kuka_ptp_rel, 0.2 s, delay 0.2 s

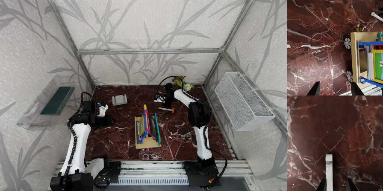R joints 18 133 108 -54 -14 -59, 462 -114 42, 13 29 -95, 97 -21 7, 26. L joints 8 61 61 -69 28 -3, 226 258 207, 38 -42 -82, 0 -89 45, 41. Camera -119 46 888, 64 1 -77, 0 -100 -1

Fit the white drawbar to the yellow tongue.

R: PTP_REL {A1 -0.08, A2 0.21, A3 -0.01, A4 -0.05, A5 -0.32, A6 0.04}
R: GRIP(24.7)
L: GRIP(41.6)
